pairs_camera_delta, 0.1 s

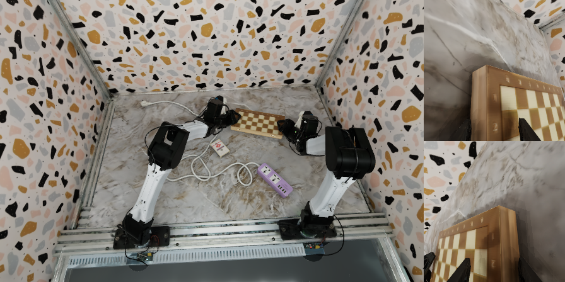R 329 -71 1031, -26 -41 88, 68 57 46, 50. L 113 -114 1079, 68 -20 70, 67 -23 -71, 47. Camera 879, -2 -54 -84

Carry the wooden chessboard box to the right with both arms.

R: position x=-13 y=-12 z=-18 rotation rx=+2.9 ry=-1.4 rz=-1.1 grip=-1 | L: position x=+11 y=-12 z=-27 rotation rx=+2.4 ry=+2.2 rz=+0.3 grip=-1
